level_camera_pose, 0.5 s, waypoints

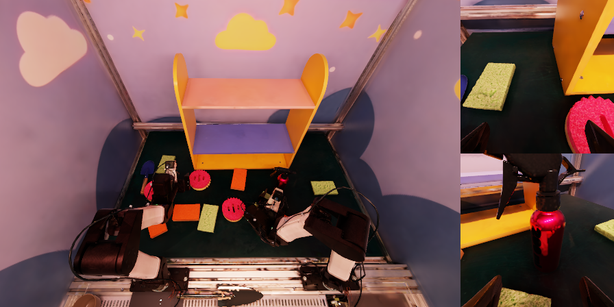R 206 737 357, 42 17 89, 90 3 -43, 81. L -243 716 446, 0 43 90, 100 2 -1, 98. Camera 799, 1 78 63, 100 -1 0
R551684339542517589590503457081 L439679362500543590600502499098

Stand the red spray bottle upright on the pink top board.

R553684340545514588589501455080
